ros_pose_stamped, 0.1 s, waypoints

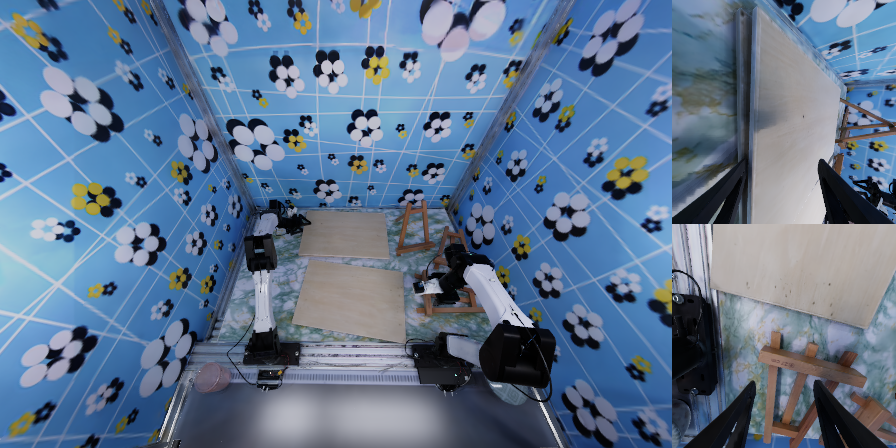R 180 -292 120, -3 20 -98, 100 9 -1, 60. L 575 245 47, 29 -74 -61, 2 -63 78, 70. Camera -114 48 905, 64 3 -77, 1 -100 -3
right_pose: {position: {x: 0.1796, y: -0.2917, z: 0.1197}, orientation: {x: -0.672, y: -0.734, z: -0.063, w: 0.078}}
right_gripper: {position: 0.0598}
left_pose: {position: {x: 0.5754, y: 0.2450, z: 0.0474}, orientation: {x: 0.894, y: 0.075, z: 0.129, w: 0.423}}
left_gripper: {position: 0.0704}

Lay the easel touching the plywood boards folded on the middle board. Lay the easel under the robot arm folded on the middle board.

right_pose: {position: {x: 0.1799, y: -0.2911, z: 0.1199}, orientation: {x: -0.671, y: -0.735, z: -0.063, w: 0.078}}
left_pose: {position: {x: 0.5750, y: 0.2750, z: 0.0474}, orientation: {x: 0.905, y: 0.065, z: 0.146, w: 0.394}}
